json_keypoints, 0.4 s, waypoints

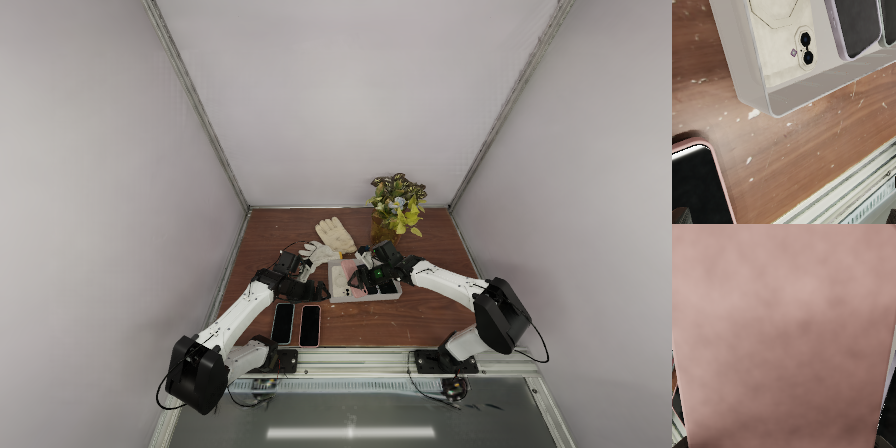R 247 -12 114, 9 66 -74, 43 -70 -57, 74. L 182 137 127, 8 -60 -80, -16 -80 58, 94. Camera -132 59 893, 65 1 -76, 0 -100 -1
{"right": {"points": [236.0, -91.5, 202.8, 227.3, 21.2, 140.8, 267.5, -45.0, 86.8]}, "left": {"points": [172.3, 208.5, 222.7, 172.9, 91.2, 160.4, 191.1, 182.0, 93.9]}}

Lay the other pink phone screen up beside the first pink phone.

{"right": {"points": [225.5, -115.5, 213.9, 224.2, 8.8, 193.4, 257.5, -24.3, 133.1]}, "left": {"points": [204.7, 208.8, 240.4, 194.9, 76.7, 229.0, 235.6, 131.1, 137.0]}}
